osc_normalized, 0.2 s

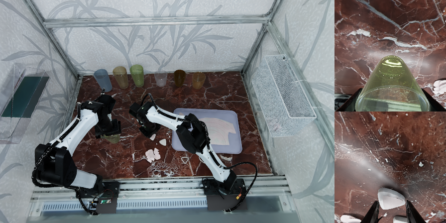R 281 51 30, -2 -1 -100, 67 -74 0, 37. L 240 243 122, -1 0 -100, 22 -98 0, 72. Camera -132 -36 963, 51 0 -86, -2 -100 -1

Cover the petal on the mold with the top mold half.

[-0.028, -0.054, 0.057, -0.003, 0.001, 0.066, -0.23, 0.000, 0.000, 0.000, 0.000, 0.000, 0.000, -0.09]
